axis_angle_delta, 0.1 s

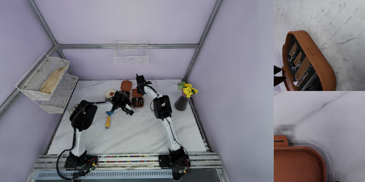R 574 -117 23, 49 1 -87, 2 -100 0, 21. L 423 -21 30, 35 -68 -64, -37 53 -77, 0. Camera -119 -56 883, 63 -1 -78, -1 -100 0

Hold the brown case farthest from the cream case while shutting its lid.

right position: -0.2 -0.1 -0.2; rotation: -0.41 0.90 -0.14 0.6; gripper: 2.2
left position: -0.2 0.3 -0.6; rotation: 0.66 0.71 0.23 1.6
